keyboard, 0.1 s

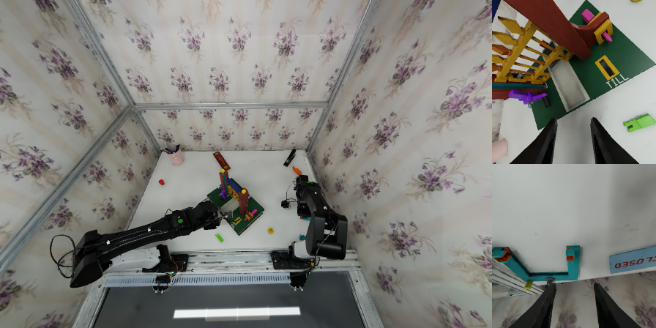R 322 813 349, 33 94 -5, 24 -4 97, 45. L -132 754 316, 41 75 52, 16 50 -85, 41. Camera 883, 0 76 65, 100 0 0

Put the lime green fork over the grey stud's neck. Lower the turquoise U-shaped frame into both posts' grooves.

R> r1 L> a1 f2 s7 k1 e3 j3
